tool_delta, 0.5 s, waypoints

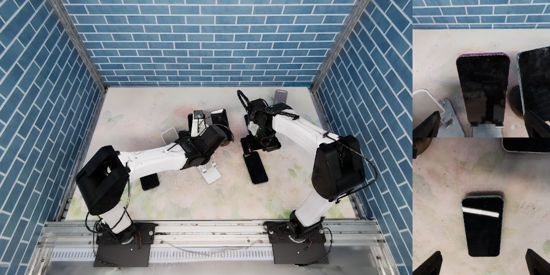R 207 760 425, 0 100 3, 98 0 21, 92. L -34 699 479, -11 50 86, 99 5 10, 93. Camera 854, 0 84 54, 100 0 0

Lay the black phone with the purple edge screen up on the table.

R500500500500500500501 L512506534501504496501
